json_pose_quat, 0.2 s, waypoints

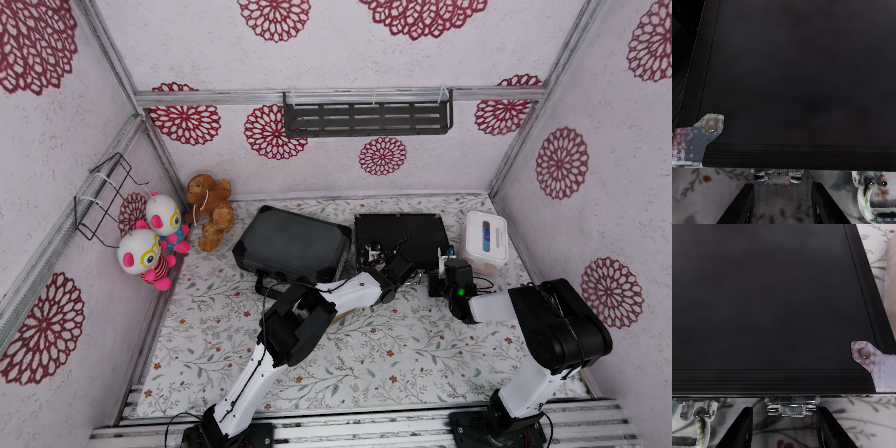R 397 -268 23, 76 -3 -65, -4 -100 0, 44. L 400 -68 27, 66 0 -75, -3 -100 -3, 41. Camera -95 71 868, 65 -3 -76, -5 -100 0
{"right": {"position": [0.397, -0.268, 0.023], "rotation": [0.009, 0.909, -0.016, 0.416], "gripper": 0.044}, "left": {"position": [0.400, -0.068, 0.027], "rotation": [0.008, -0.936, 0.018, -0.353], "gripper": 0.041}}

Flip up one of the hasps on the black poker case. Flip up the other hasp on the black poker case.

{"right": {"position": [0.398, -0.270, 0.024], "rotation": [0.006, 0.908, -0.013, 0.419]}, "left": {"position": [0.405, -0.068, 0.027], "rotation": [0.001, -0.935, 0.025, -0.353], "gripper": 0.039}}
